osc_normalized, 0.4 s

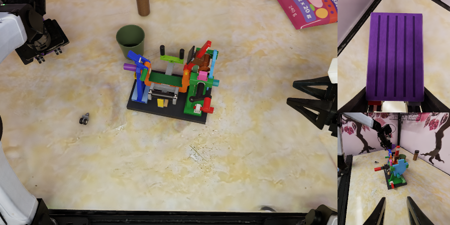R 250 -231 235, 44 85 -29, 89 -46 0, 39. L 473 366 88, 41 29 -87, 57 -82 0, 78. Camera -2 12 712, 41 1 -91, 1 -100 -1

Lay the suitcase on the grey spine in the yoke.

[0.000, 0.000, 0.000, 0.000, 0.000, 0.000, 0.14, 0.027, -0.208, 0.206, -0.008, 0.023, -0.108, 0.20]
